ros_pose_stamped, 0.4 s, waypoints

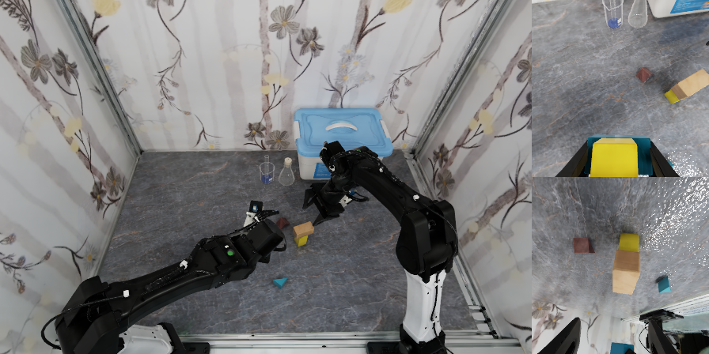R 352 -78 147, -11 45 -89, -91 -40 -9, 58. L 266 88 167, 69 -11 -72, -17 -98 -2, 50. Camera -124 61 905, 63 0 -77, 0 -100 0
right_pose: {position: {x: 0.3522, y: -0.0777, z: 0.1472}, orientation: {x: -0.818, y: 0.523, z: 0.173, w: 0.165}}
right_gripper: {position: 0.0580}
left_pose: {position: {x: 0.2658, y: 0.0875, z: 0.1666}, orientation: {x: 0.922, y: -0.084, z: 0.376, w: 0.024}}
left_gripper: {position: 0.0496}

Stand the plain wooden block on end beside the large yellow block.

right_pose: {position: {x: 0.3488, y: -0.0789, z: 0.1256}, orientation: {x: -0.803, y: 0.556, z: 0.180, w: 0.122}}
right_gripper: {position: 0.0587}
left_pose: {position: {x: 0.2632, y: 0.0921, z: 0.1603}, orientation: {x: 0.919, y: -0.115, z: 0.375, w: 0.045}}
left_gripper: {position: 0.0433}
